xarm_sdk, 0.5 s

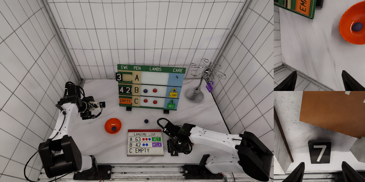R 110 -172 39, -3 -2 -100, -1 -100 2, 69. L 317 327 175, 45 -21 -87, -89 -13 -43, 81. Camera -142 57 885, 65 0 -76, 0 -100 -1
right.set_servo_cartesian([109.8, -171.8, 39.5, 178.9, 1.5, -0.4])
right.set_gripper_position(623)
left.set_servo_cartesian([317.0, 327.1, 175.0, -153.7, -14.4, -88.7])
left.set_gripper_position(738)

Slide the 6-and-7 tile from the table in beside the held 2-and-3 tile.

right.set_servo_cartesian([115.2, -166.6, 14.5, 180.2, 0.3, 0.8])
right.set_gripper_position(631)
left.set_servo_cartesian([317.1, 327.2, 175.2, -153.6, -14.3, -88.8])
left.set_gripper_position(743)
